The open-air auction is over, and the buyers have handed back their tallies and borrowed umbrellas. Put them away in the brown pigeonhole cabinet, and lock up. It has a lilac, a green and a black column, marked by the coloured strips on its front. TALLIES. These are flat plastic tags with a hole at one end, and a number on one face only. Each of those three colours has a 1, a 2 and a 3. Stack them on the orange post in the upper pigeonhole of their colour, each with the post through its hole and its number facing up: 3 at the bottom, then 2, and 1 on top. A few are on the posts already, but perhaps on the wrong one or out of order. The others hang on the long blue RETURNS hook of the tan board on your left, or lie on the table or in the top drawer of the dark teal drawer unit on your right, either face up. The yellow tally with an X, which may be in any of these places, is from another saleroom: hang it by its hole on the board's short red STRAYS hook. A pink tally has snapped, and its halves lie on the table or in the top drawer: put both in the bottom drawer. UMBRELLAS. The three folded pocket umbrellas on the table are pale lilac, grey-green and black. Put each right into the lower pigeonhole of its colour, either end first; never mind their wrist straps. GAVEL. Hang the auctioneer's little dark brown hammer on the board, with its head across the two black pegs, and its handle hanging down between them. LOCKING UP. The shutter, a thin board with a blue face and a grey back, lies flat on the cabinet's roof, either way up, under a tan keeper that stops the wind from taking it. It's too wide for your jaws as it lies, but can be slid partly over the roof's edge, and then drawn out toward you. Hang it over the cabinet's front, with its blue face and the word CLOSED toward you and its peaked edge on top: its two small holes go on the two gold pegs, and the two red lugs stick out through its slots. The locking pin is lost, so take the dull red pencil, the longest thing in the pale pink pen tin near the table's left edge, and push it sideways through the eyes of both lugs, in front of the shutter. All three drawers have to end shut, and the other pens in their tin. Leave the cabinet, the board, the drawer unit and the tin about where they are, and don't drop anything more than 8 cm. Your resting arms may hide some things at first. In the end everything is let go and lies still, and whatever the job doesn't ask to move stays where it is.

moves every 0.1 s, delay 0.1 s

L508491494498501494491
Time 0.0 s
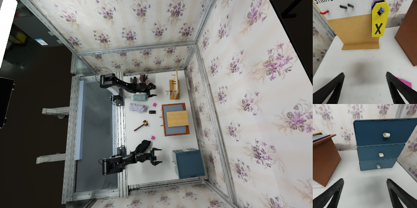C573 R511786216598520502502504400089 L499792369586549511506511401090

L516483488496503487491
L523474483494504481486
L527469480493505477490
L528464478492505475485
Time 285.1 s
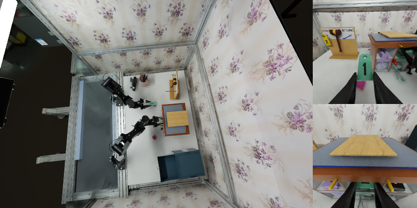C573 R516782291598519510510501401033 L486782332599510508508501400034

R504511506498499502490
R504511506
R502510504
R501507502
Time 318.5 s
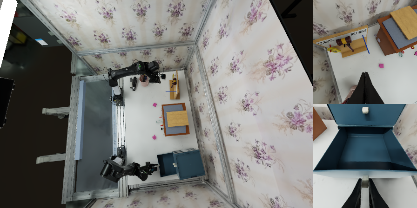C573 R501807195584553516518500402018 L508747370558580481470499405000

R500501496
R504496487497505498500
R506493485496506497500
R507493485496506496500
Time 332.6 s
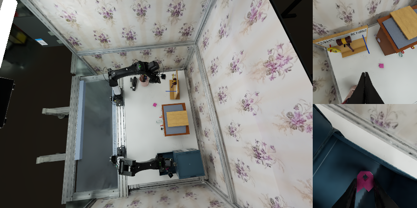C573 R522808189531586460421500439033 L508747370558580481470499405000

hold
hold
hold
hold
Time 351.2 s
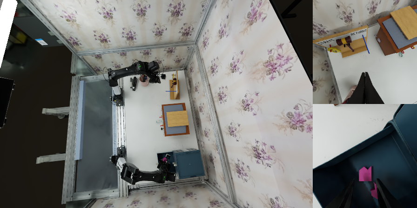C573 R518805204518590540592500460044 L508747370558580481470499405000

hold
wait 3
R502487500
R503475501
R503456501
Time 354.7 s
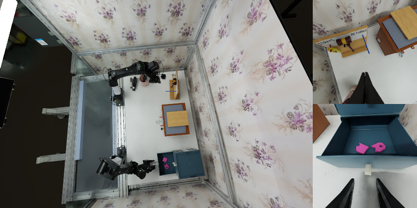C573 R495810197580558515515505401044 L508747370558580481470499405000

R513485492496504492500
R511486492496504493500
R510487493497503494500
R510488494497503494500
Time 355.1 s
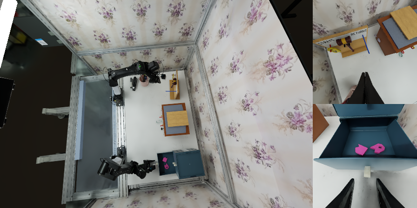C573 R496809197581557514514504401044 L508747370558580481470499405000

R510488494497503494500
R509488494497503494500
R507491495498502496500
R504494497498501497500
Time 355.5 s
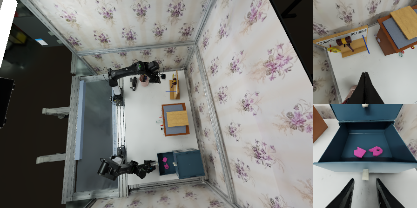C573 R498808196583554512512502401044 L508747370558580481470499405000

R503496498
R502497499
R501499500
hold
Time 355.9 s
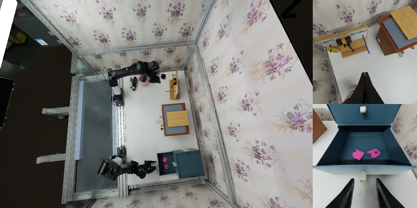C573 R499806195585553510511501401044 L508747370558580481470499405000

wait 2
R503500502
R508500504
R511500504
R512502503
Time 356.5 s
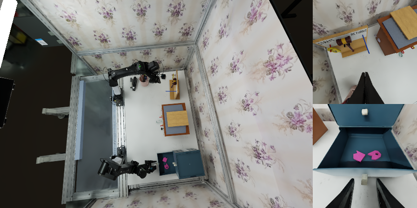C573 R500806196585552511513500401044 L508747370558580481470499405000

R523502503
R534502503
R530500502
R532498501501502497500
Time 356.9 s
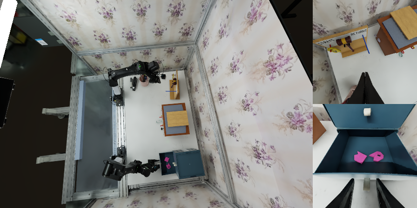C573 R508807198584554512514500401044 L508747370558580481470499405000

R534498502502502495500
R531498501501501495500
R534496502501501493500
R535495502501502492500
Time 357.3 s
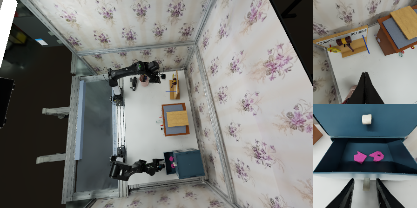C573 R518807199585551512513501401044 L508747370558580481470499405000

R532495502501502492500
R530495501501502492500
R526495501501501493500
R526495501501501493500
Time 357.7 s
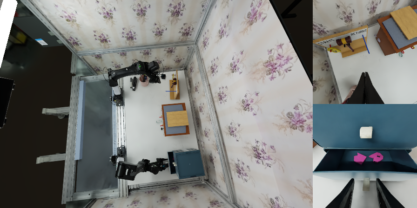C573 R528808200588546512513501401044 L508747370558580481470499405000

R520495500501501494500
R516496500501501495500
R514496500500501496500
R514496500500501497500
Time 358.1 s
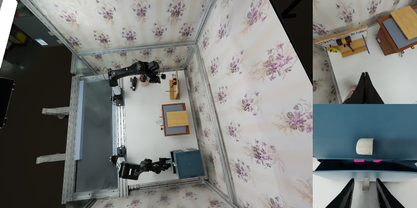C573 R533807201590543512513501401044 L508747370558580481470499405000

R512497500
R511498500
R510501500
R510502500
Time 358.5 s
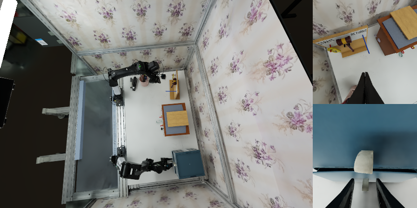C573 R537806201591541512513501401044 L508747370558580481470499405000

R507502500
R504503500
R501504500
R501504500
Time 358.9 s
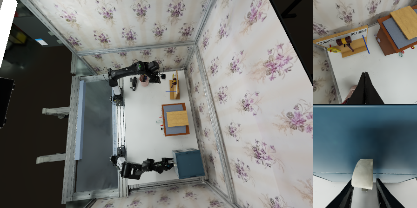C573 R538805201591540511512500401044 L508747370558580481470499405000

R501504500
R501504500
R501504500
R501504500
R501503501
R500503501
hold
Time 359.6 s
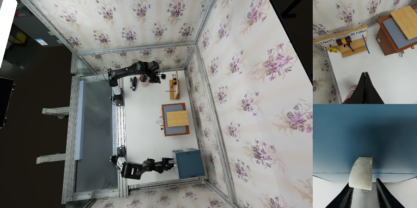C573 R539806201591541511512501401044 L508747370558580481470499405000

hold
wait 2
R488498500502500501495 L509504488
R477496501504500501495 L518508477
R468494502505500502500 L524511471
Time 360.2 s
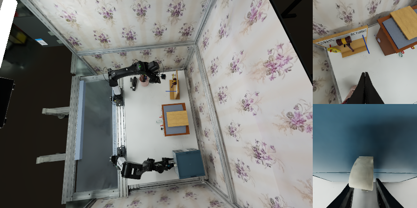C573 R538807201590541511512502401041 L508747369558579481470500405000

R472486506509500501500 L529515468
R482478511513500499500 L532515470500497500500
R487480514516500499500 L532512473500496499500
R486485516518500501500 L533508472500496498500
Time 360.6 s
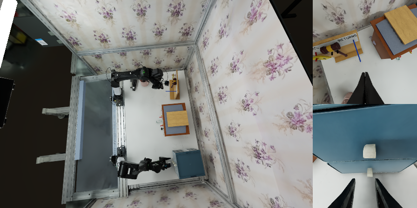C573 R532804203590541514511510401040 L515752357555581480467499406000

R485488520520500502500 L533507471500496497500
R486486521519500502500 L532507472500496497500
R486485520520500501500 L532509471500496498500
R487484519520500501500 L533510471500496498500
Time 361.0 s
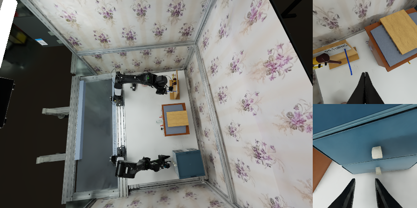C573 R529800209590539521509529405040 L524756345556580480467499406000

R487485518520500501500 L532510471500496498500
R487482519520500501500 L531512470500496499500
R487480520521500500500 L531513469500496499500
R488480519519500500500 L529512473501496499500
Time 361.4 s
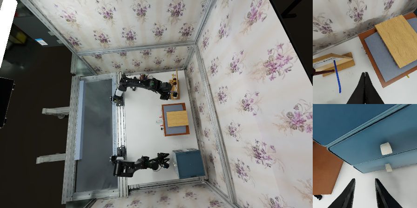C573 R527797215589537527507547412040 L533759334557579480468499405000

R487479521522500500495 L520522482501496500500
R487477523524501499495 L513531491501497500500
R486474525527501499500 L508526498501497500500
R486472525528501499500 L507517500500497499500
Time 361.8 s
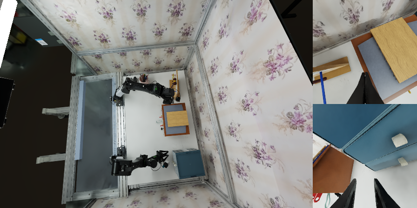C573 R525793223588533534505565424035 L536767329555581481468499405000

R487470524528502498500 L508502500500498497500
R487470523529502498500 L507500499500498497500
R487470523529503498500 L504502500
R487470521529504498500 L503503500
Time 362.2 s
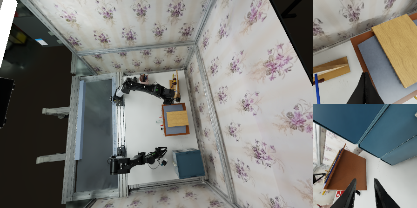C573 R521788232588524541503583445035 L538767329558579481469499405000

R487468519529504498500 L502504500
R488467518529505498500 L501503499
R491473508521505497500 L500502499
R492474507519505497495 L500502499
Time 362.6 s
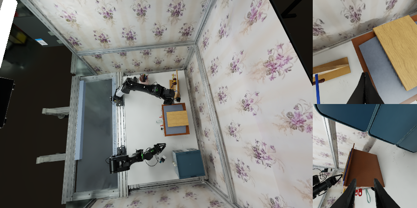C573 R519783240588516545500594466035 L538767329559579482471500404000

R492476504518505497495 L499502500
R491477507517504498500
R492481503513503497500
R493482500511504497500
